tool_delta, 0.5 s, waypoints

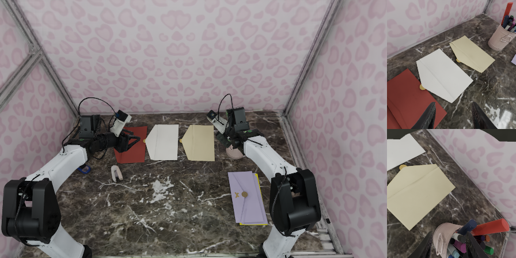R 123 733 585, -19 70 69, 68 -42 60, 44. L -246 723 549, 64 53 56, 72 -15 -68, 46. Camera 917, 0 78 63, 100 0 0

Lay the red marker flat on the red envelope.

R495546483492498549506 L496500502500498498501
